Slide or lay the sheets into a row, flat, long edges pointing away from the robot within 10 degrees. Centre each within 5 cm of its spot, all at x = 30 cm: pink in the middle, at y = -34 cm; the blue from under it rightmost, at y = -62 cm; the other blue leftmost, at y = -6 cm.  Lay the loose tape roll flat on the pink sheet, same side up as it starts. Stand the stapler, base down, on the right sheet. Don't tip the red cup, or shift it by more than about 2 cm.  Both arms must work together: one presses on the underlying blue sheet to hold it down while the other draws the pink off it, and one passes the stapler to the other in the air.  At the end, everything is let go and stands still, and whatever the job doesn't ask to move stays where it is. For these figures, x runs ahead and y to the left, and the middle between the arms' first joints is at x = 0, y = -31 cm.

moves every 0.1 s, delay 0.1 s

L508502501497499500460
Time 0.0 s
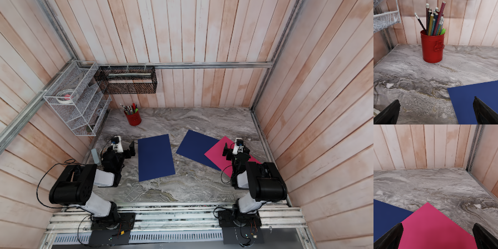C550 R567695376510518598599506489094 L406695383499522597600496502094

L515504502495499500460
L527505504491498500465
L532502508490495500485
L529500508490493500492
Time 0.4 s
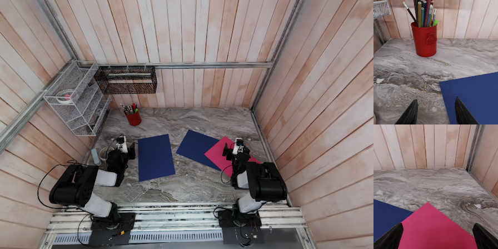C550 R567695376510518598599506489094 L414698383502529596600496499045

L527506506487491500500
L525511504484490500500
L527511504484490500500
L530512504483490500500
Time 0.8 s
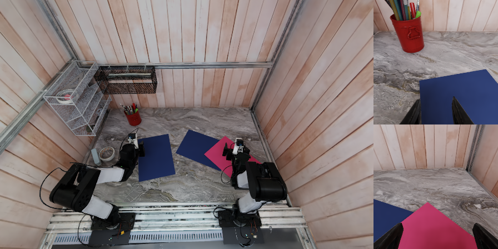C550 R567695376510518598599506489094 L428698386501540592600496501041

L530517503482490500500
L529522501480489501500
L529522500480490501500
L529520499481490501500
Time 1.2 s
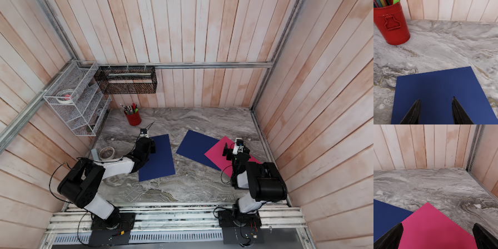C550 R567695376510518598599506489094 L442700389498553585600495505041

L528519499481490501500
L529519499481490502500
L527518498482491502500
L522517496484491502500
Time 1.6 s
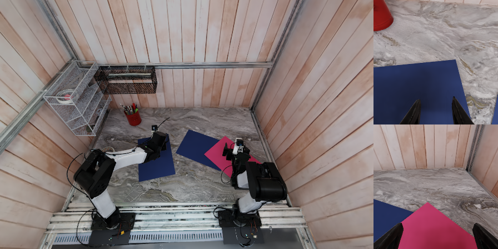C550 R567695376510518598599506489094 L456704391496566575599495510041

L514515494486492503500
L509514494488493503500
L507511495490494503500
L506509496491495503500
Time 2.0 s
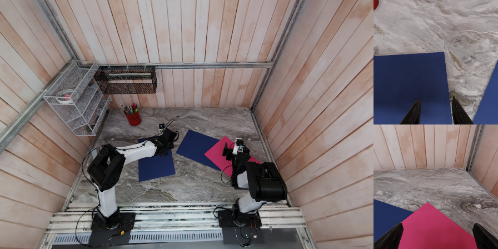C550 R567695376510518598599506489094 L464707391493574566599496515041

L506508496492496502500
L505507497493497502500
L505507496494497502500
L504507497495498502500
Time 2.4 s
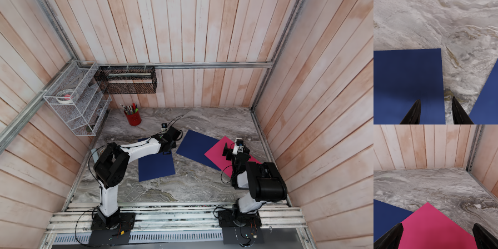C550 R567695376510518598599506489094 L466709392490578562598498518041

L505507497495498501500
L505506497495498501500
L505505498496498501500
L503504498497499501500
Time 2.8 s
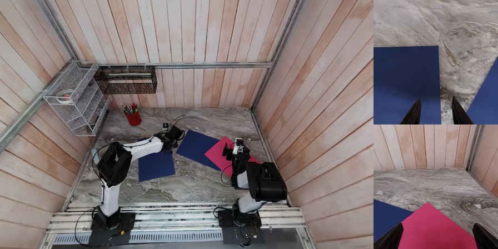C550 R567695376510518598599506489094 L468710392490580560598498519041

L500504497497499502500
L499504498497499502500
L499504498498499502500
L499504499
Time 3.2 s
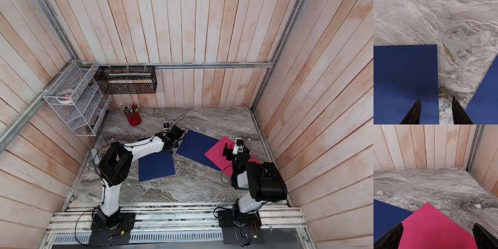C550 R567695376510518598599506489094 L469710391490580559598498520041

L499503498
L499502499
hold
hold
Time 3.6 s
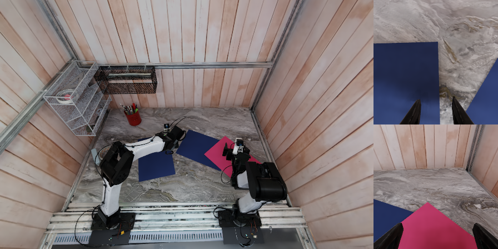C550 R567695376510518598599506489094 L469711391488581557598500520041

hold
L500507500
L501514500
L501515500500501500500
L500517499
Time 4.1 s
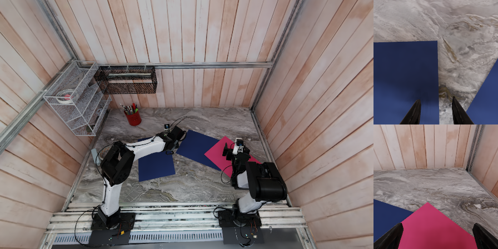C550 R567695376510518598599506489094 L469712391488581557598500520041

L499516498
L499516498
L499516499
L499512499
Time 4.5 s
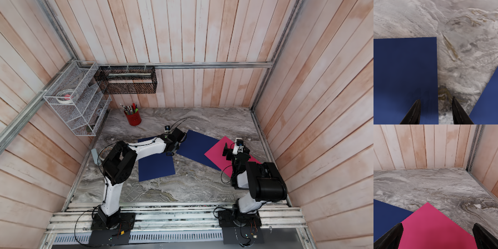C550 R567695376510518598599506489094 L469715391488581557598500520041

L499512498
L498512498
L498515498
L498513498
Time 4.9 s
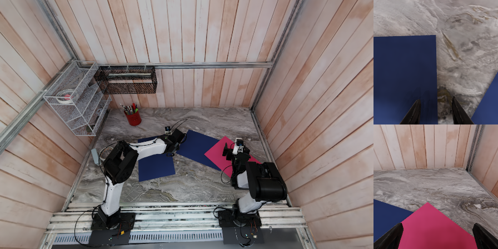C550 R567695376510518598599506489094 L470718391489581557598499520041

L498510498
L498507498
L498506498
L498505498
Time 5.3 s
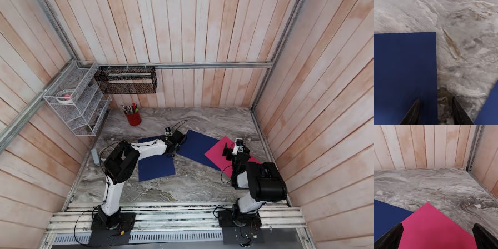C550 R567695376510518598599506489094 L470720391489581557598500520041

L499502499
hold
hold
hold
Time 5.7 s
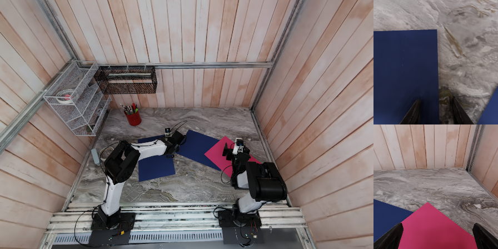C550 R567695376510518598599506489094 L469721390489581557598499520041

L500500499500500500460
L499500499500500500460
L500501499500500500482
L499501498499500501492
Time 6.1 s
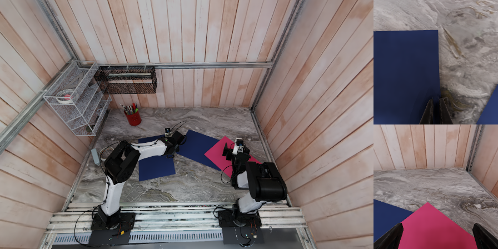C550 R567695376510518598599506489094 L470721391489581558598499520009

L499500498499500501492
L499500499499500501492
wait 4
L499488499
L499475499
L491477493500502500492
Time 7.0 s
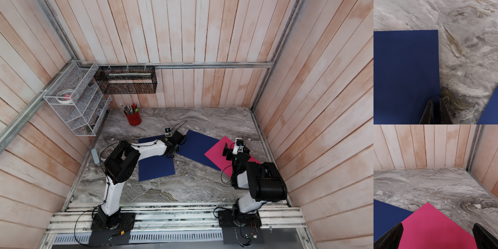C550 R567695376510518598599506489094 L469720390488581557598501520009

L483480487501505499492
L474483480503507497492
L472486480504509496492
L475486486506508494492
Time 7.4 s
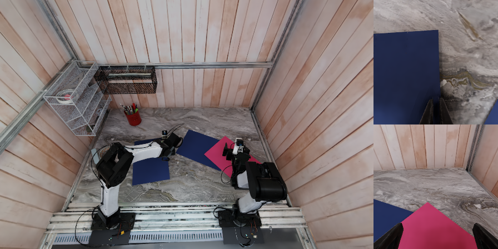C550 R567695376510518598599506489094 L462719382487584553599506515009

L481488491506508494492
L487490494506508494492
L490491496506507494492
L492492497506506494492
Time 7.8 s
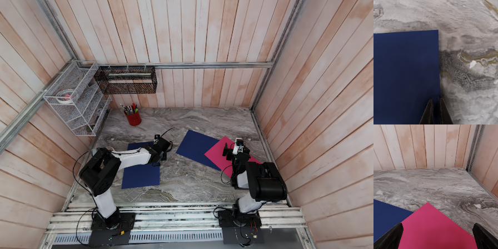C550 R567695376510518598599506489094 L453719376491584554600505508009

L494492499505505494492
L497492501505504495492
L498493502504504495492
L498493501504503496492
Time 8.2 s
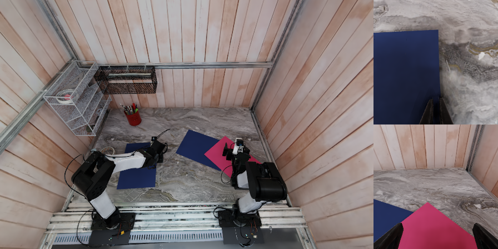C550 R567695376510518598599506489094 L450720374495583555600503504009

L497494500504503496492
L496494499504502496492
L496495499503502496492
L497495500503502496492
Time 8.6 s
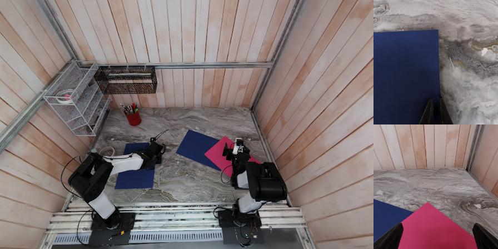C550 R567695376510518598599506489094 L448720373497583556600503502009

L499495501503501496492
L500494502503501496492
L501494502502501496492
L501494502502501497492
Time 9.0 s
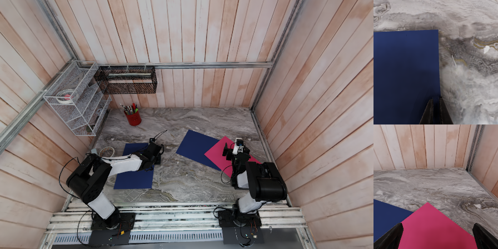C550 R567695376510518598599506489094 L447720372498582557600502501009

L501494502502500497492
L501494502502500497492
L502495503502500497492
L502495504503500498492
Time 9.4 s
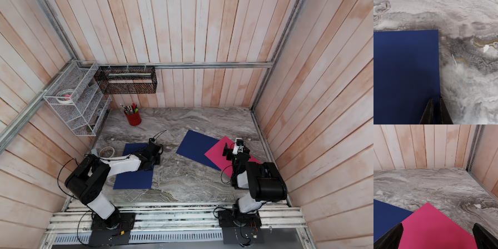C550 R567695376510518598599506489094 L447720372499583556600501500009

L502496504
L502496504
L502496503
L501497502
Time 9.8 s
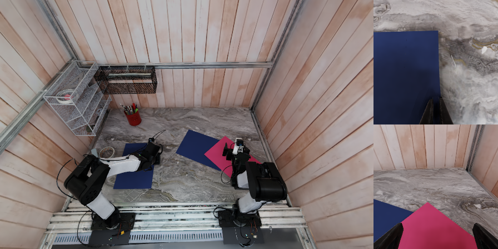C550 R567695376510518598599506489094 L447719372501582557600499500009

L501498501
hold
hold
hold
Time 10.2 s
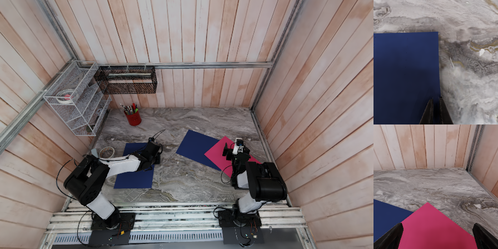C550 R567695376510518598599506489094 L447719373501581558600498500009

R499501498498498500460 L499500501500499501518
R498502495497497500460 L499500501500499501518
R496504488492492501464 L498500501500499501515
R494505482489488501485
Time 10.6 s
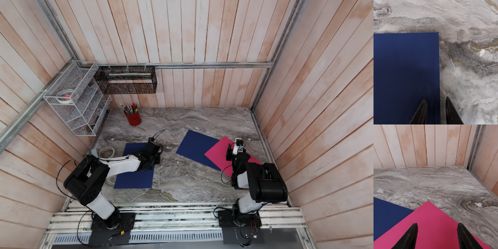C550 R566696376508520598599506490051 L447719373501581558600499500025

R491511476484484500492 L500488500
R485520472479480500500 L500477500
R482529470474478499500 L511466503500503500514
R481530470473477499500 L522462505500506499514
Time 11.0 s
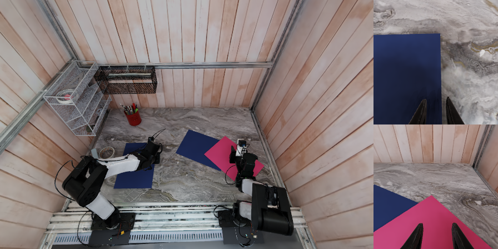C550 R567694370498529596600505501040 L447715373500581558600499501029

R482523478479481500500 L521474502499506500508
R483518479482483500500 L527491499497508502500
R484515479484484499500 L532503498496510502500
R487509480486484499500 L540507502496512502500
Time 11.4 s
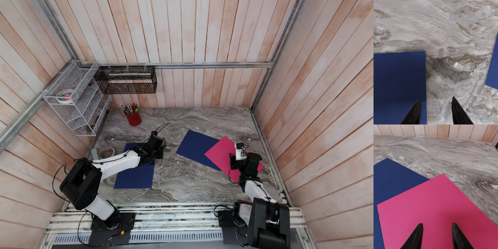C550 R564700363484548586599506515040 L455706375505579561600498495040

R488505481487484498500 L544511505496513502500
R488505480487483497500 L546512505496513502500
R487505479487483497500 L547511504496514501500
R488505477487483497500 L548510504497514500500
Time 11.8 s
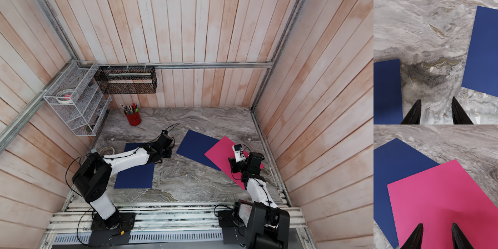C550 R562703358476558578597506525040 L467706377509580560599499485040

R488504477487483497500 L548510504497515500500
R488504477488484496500 L547511504497514501500
R488504476488484496500 L546511504497514501500
R488505476488484496500 L540511502496513501500
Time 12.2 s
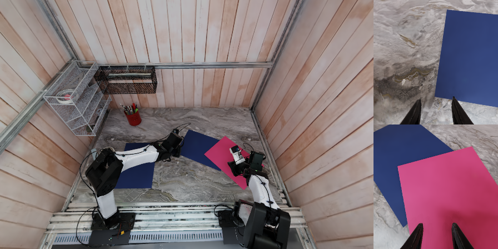C550 R560705352469570565592505539040 L483707380518579558596499472040

R489504478488485497500 L533512501496511501500
R491502483491488498500 L524512499496509501500
R492502483491489497500 L519513498496507501500
R492502483492489496500 L515512496496507501500
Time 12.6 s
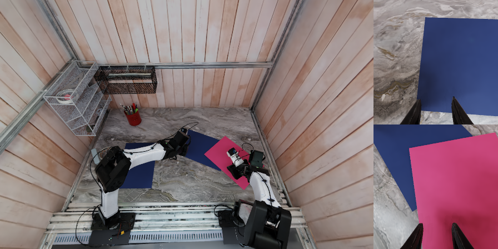C550 R558707347465577553587506549040 L493708382523579557593499464040

R493501484492489496500 L514512497496506501500
R494501485492490496500 L512511497496505501500
R496500488494492497500 L511511497496505501500
R496499489494493497500 L508511496496504501500
